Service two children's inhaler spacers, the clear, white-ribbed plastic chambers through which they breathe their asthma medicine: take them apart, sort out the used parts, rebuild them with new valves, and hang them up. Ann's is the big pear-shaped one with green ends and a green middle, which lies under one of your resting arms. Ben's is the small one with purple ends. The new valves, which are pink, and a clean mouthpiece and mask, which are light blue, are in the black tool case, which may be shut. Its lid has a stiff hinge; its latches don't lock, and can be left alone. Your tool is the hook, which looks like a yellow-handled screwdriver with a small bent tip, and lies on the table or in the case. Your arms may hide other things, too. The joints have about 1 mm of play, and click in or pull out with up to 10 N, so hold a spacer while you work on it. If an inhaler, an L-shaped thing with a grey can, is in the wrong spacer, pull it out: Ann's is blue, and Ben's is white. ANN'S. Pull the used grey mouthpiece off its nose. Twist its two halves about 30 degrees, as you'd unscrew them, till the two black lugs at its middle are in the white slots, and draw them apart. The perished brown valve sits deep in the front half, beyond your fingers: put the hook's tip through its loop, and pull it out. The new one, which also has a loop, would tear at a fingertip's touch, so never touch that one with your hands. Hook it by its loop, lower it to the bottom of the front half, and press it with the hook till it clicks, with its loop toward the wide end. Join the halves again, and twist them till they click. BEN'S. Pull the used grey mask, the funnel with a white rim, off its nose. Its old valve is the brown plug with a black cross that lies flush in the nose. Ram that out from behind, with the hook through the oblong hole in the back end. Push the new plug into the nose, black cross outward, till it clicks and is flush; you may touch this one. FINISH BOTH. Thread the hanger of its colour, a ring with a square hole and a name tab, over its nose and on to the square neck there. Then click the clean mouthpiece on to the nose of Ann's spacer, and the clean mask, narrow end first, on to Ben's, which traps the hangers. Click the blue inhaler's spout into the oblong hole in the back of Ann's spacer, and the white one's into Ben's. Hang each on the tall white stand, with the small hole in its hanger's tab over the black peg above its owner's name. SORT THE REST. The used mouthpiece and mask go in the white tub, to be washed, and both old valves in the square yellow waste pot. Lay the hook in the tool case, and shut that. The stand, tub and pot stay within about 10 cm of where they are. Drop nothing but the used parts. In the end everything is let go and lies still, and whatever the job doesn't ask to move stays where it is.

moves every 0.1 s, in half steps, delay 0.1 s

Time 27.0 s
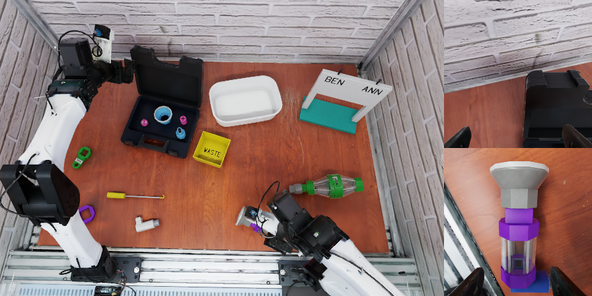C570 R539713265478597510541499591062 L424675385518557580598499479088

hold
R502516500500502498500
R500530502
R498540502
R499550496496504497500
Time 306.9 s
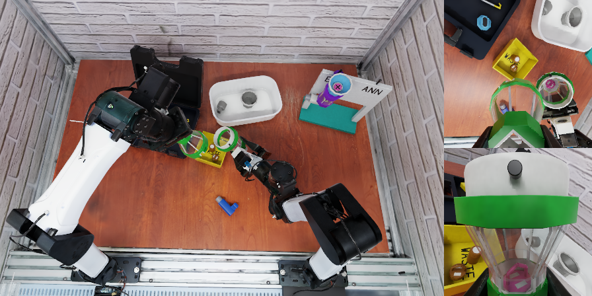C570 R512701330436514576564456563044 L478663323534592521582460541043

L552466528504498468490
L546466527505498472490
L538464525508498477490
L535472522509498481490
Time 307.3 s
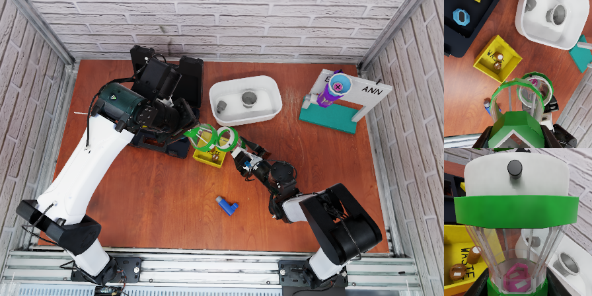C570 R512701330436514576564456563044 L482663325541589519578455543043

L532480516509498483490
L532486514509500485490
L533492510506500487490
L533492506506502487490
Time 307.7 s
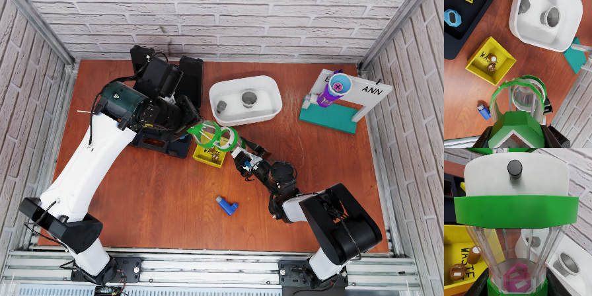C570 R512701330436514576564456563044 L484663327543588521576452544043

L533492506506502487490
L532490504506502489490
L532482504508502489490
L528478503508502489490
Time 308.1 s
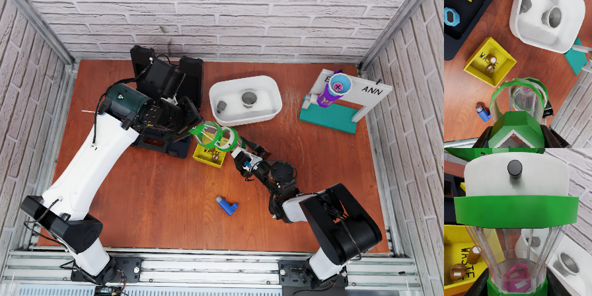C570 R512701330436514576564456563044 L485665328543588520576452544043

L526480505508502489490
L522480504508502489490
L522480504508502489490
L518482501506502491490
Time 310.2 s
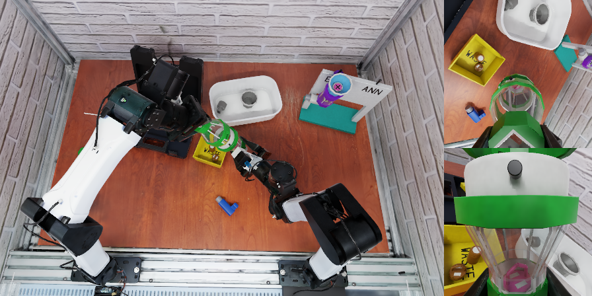C570 R512701330436514576564456563044 L489663328548585523573447542043

L508518499502500500490
L504514501
L502510502
L499504504
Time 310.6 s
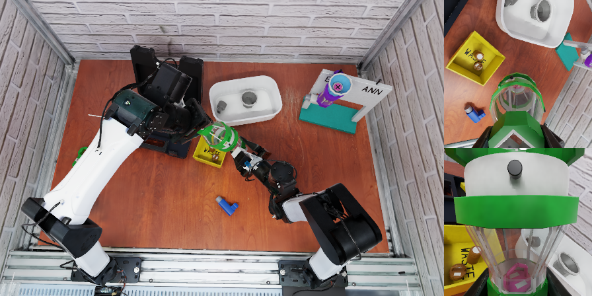C570 R512701330436514576564456563044 L490665327549585522574447542043

L500506502
L498508502
L498508502
L500506502
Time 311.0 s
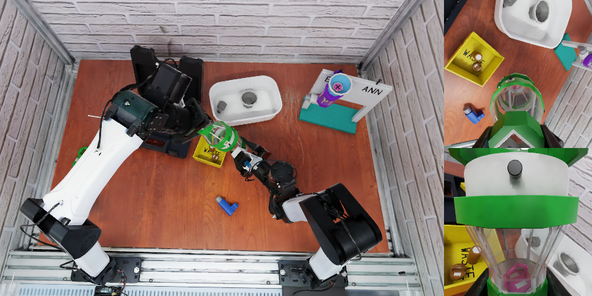C570 R512701330436514576564456563044 L490665327549584523573446542043

hold
hold
hold
hold
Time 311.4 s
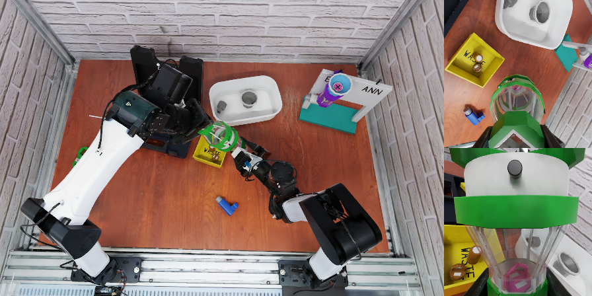C570 R512701330436514576564456563044 L491665327548584523574446542043

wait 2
L502504500
L504506501
L504508499
L506508499
L508510499
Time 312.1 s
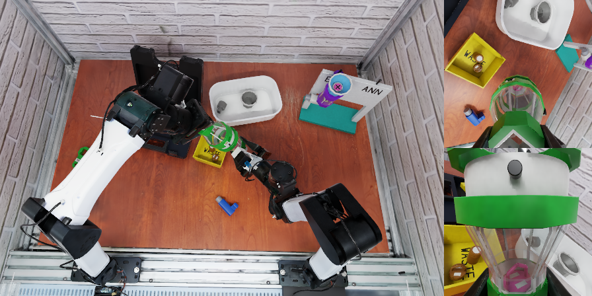C570 R512701330436514576564456563044 L491667327548585523574447542043

L510510502
L510512500
L508510499
L510512500
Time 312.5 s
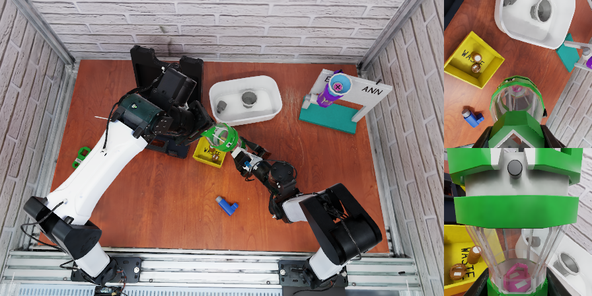C570 R512701330436514575564456563044 L492668327548584523574447542043

L510512502
L508512501
L506508501
L504506501
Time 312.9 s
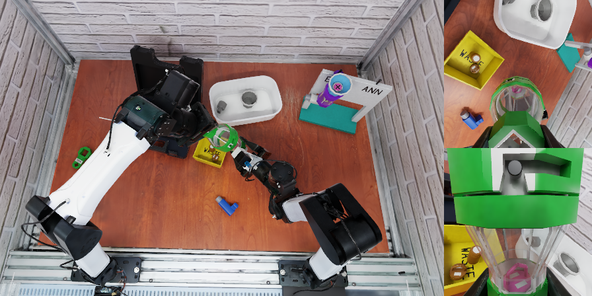C570 R512701330436514576564456563044 L494669327548584523574446541043

L502504500
L502504500
L502504500
L502504500
L502504500
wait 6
L500502500510514500490
L500502498518528499490
R498496500 L500500498529540499490
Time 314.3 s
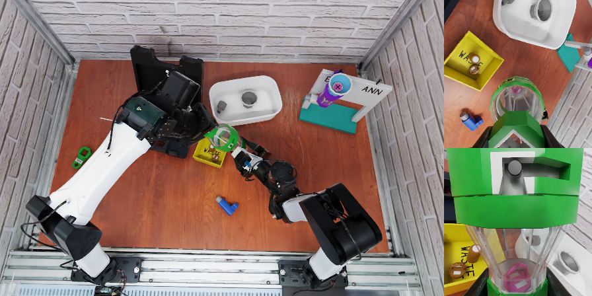C570 R512702330437516576564456563044 L494670327549584525575445538043

R498492500 L500496498533548500490
R498494500 L503496496536554500490
R498494500 L501496496538556501490
R498494500 L501498494536556500490
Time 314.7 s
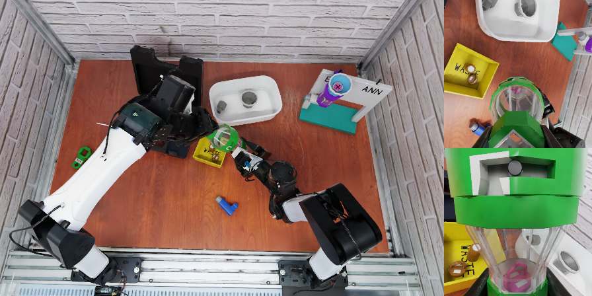C570 R512701330436515576564456563044 L494670327554580526579441517043

R500494500 L501498494535554500490
R500496502 L503498494524542500490
R500496502 L501500492516528499490
R500496502 L501500492508518499490
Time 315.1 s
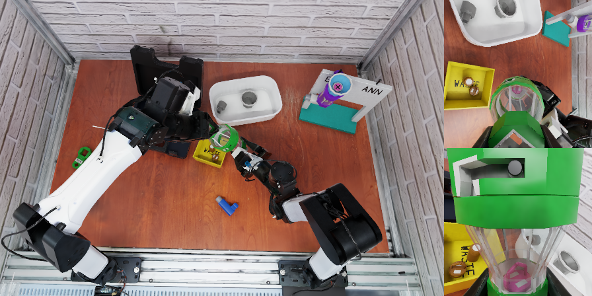C570 R512701330437515576564456563044 L494670326560576526580441490043

R500496502 L499500492504512499490
R500496500 L499500494502512500490
R498496500 L499500494502512500490
L499502492502512500490
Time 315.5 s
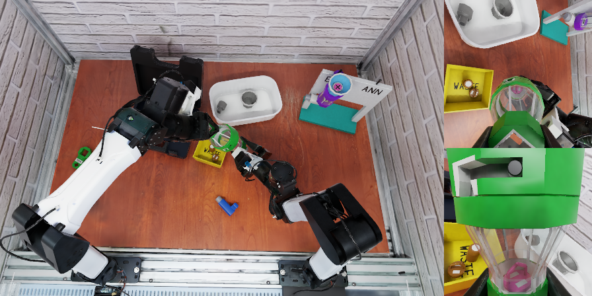C570 R512701330437515576564455562044 L494669326560575527579440489043

L499502492502510502490
L499504492500508502490
L497504491500508502490
R496502497 L497504491500508502490
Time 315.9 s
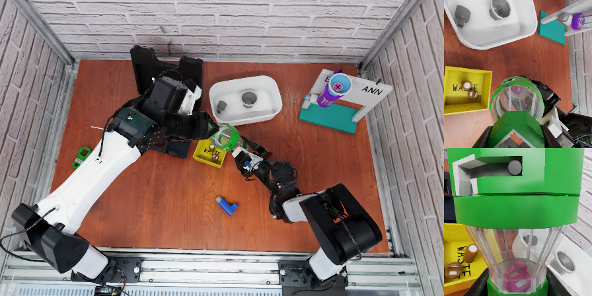C570 R513700331438514577565454561044 L495669326561574527579440487043

R496502497 L500506490499508504490
R496502497 L499506492499506504490
R496504497 L499504492500506502490
R498504498 L497504495
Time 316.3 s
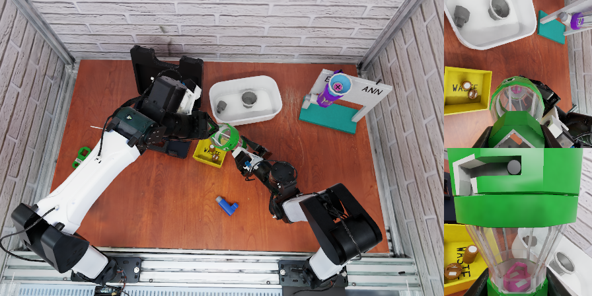C570 R513700331437514577565454561044 L494669326562574526578439487043

R498504498 L499504496
R496504497 L499504496
R496504497 L501504496
R496504497 L501504496
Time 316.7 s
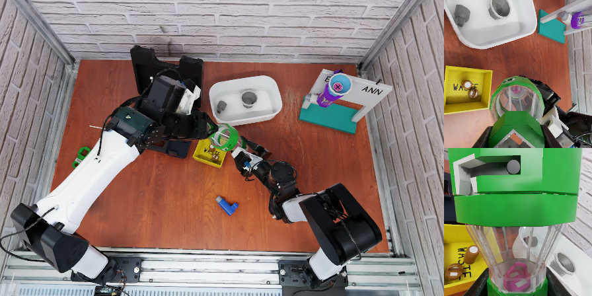C570 R512700330437514577565454561044 L494669326562574526578439487043

R498504498 L501504496
R496504497498498502527 L503504496
R496504497498498502527 L503504496
R498504498498498500523
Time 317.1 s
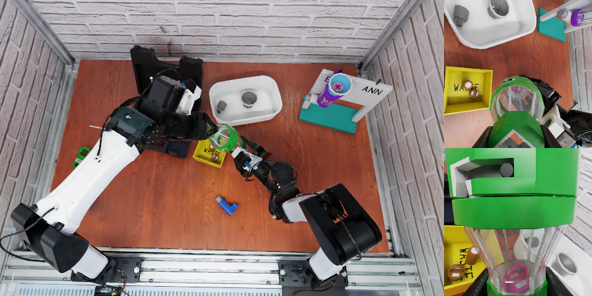C570 R510699329433512573564459565069 L493670323561576521579443478043

R511510508504508491500 L505494515495482493490
R516512513504512487500 L502492521491474492490
R516512513506512487500 L502494521489474492490
R534508490504510489500 L503492519489474492490
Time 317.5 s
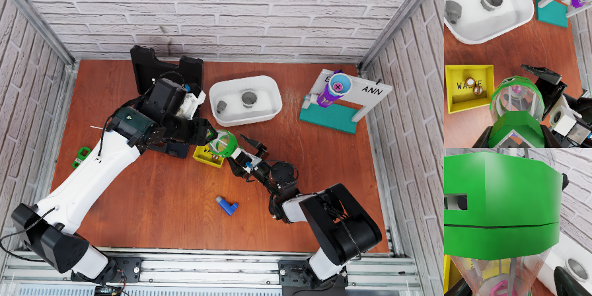C570 R510699329432512573564460566069 L494671323561576521579444473043

R551504464504510491500 L501494518489474492490
R566502439499506492500 L501492514491476492490
R551498452501504494500 L499492514493480495490
R537496464491502496500 L500492510495484495490
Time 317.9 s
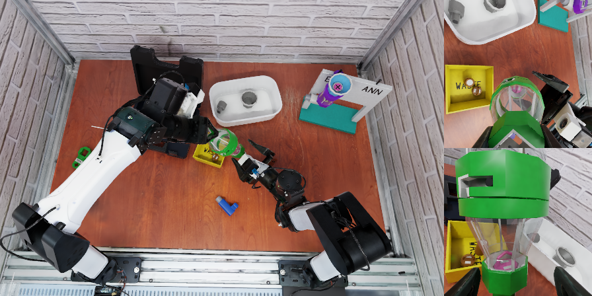C570 R518697323437512577566456561069 L494671324560576522580443479043

R528508466478500498500 L503490509495488493490
R528510468467502500500 L505484515506478487490
R523514474459502503500 L508478522517470483490
R516520480455502504500 L506468523526462478490
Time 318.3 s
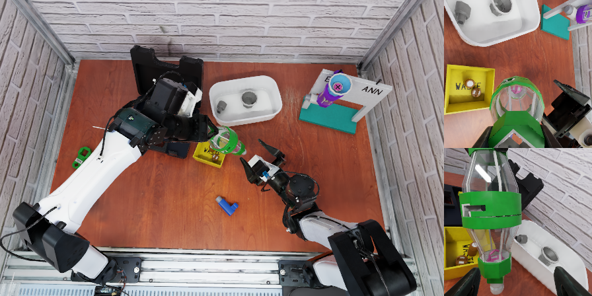C570 R523689321439510578569459559069 L494674326559576527580441488043

R514518488452502506500 L508438526536460472490
R513508494454504508500 L507418530541460465490
R511502496454504510500 L504414533541460463490
R508496499451504512500 L502422533540460460490
